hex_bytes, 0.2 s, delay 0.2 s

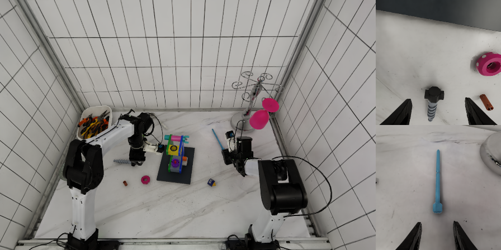R 190 846 547, -22 67 71, 96 0 30, 43. L -232 822 500, -7 100 -2, 4 -2 -100, 66. Camera 893, -1 76 65, 100 1 0

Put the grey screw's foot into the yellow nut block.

8008008007FC7F88068AF8107FD80480D7EE8294A2
